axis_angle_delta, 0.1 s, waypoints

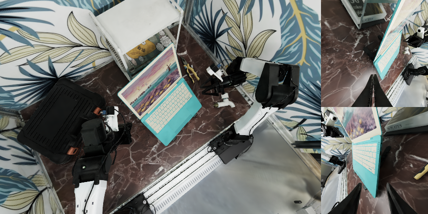R 278 -329 101, 33 87 -37, 63 -49 -60, 56. L 310 73 204, 28 -63 -73, -48 -75 46, 0. Camera 177 24 814, 20 -16 -97, -56 -83 2

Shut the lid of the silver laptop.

right position: 1.0 -0.4 0.9; rotation: -0.59 -0.81 0.02 5.8; gripper: 5.6
left position: 1.7 -0.3 1.5; rotation: -0.86 -0.12 -0.50 6.0
